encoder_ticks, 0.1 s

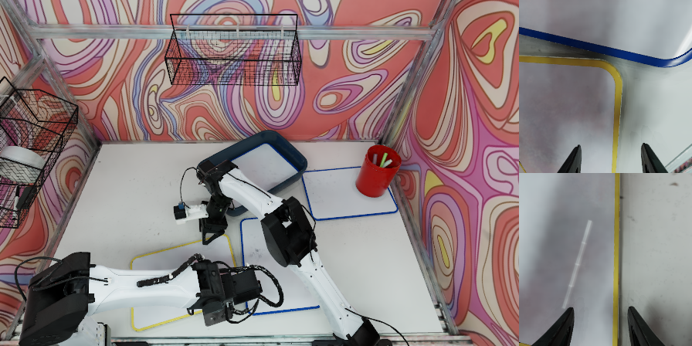R joints 41 148 134 -76 -33 -62, 314 90 44, -35 41 -84, 93 28 -25, 51. L joints -74 99 61 -53 -15 0, 118 39 40, 23 8 -97, -93 -28 -24, 52. Camera -120 -74 868, 63 0 -77, -1 -100 0
2514,3732,3573,1180,1670,1344,51,1205,3169,2746,1446,1882,2051,52

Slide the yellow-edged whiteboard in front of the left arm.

2514,3733,3564,1193,1671,1347,51,1205,3170,2736,1460,1882,2053,52
